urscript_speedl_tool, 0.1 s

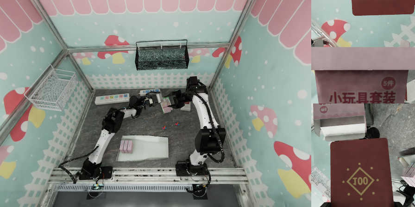R 63 646 501, -78 58 23, 28 65 -71, 57. L 10 746 619, 96 -26 6, 24 73 -64, 65. Camera 922, -2 80 60, 100 2 0

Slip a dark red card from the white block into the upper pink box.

speedl(in_tool([0.006, 0.001, 0.040, 0.00, 0.00, 0.00]), a=5) # right
rq_move(109) # right
speedl(in_tool([0.000, 0.000, 0.000, 0.00, 0.00, 0.00]), a=5) # left
rq_move(88) # left
